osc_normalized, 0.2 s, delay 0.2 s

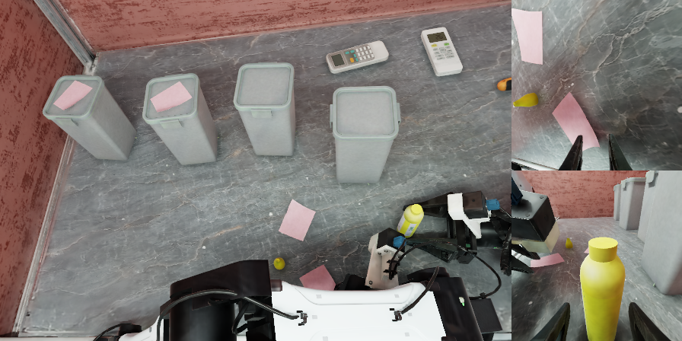R 248 -140 36, 9 99 -8, 100 -9 -1, 56. L 131 -28 27, 36 38 -85, -21 -85 -47, 22. Camera 8 4 697, 46 18 -87, 8 -98 -16

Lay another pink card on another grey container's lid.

[0.000, 0.000, 0.000, 0.000, 0.000, 0.000, -0.22, 0.000, 0.000, 0.000, -0.006, 0.001, 0.000, 0.52]
